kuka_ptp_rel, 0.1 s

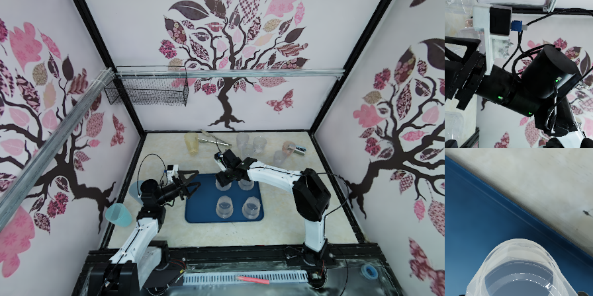R joints 47 113 85 -32 5 9, 347 40 92, 41 31 -86, 59 -81 -1, 68. L joints -3 54 16 37 59 -91, 251 158 229, 50 -86 -1, 2 0 100, 82. Camera -132 69 878, 64 -2 -76, -3 -100 1

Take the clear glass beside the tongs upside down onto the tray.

R: PTP_REL {A1 0.13, A2 0.15, A3 0.21, A4 -0.10, A5 0.31, A6 -0.05}
R: GRIP(83.1)
L: GRIP(82.5)
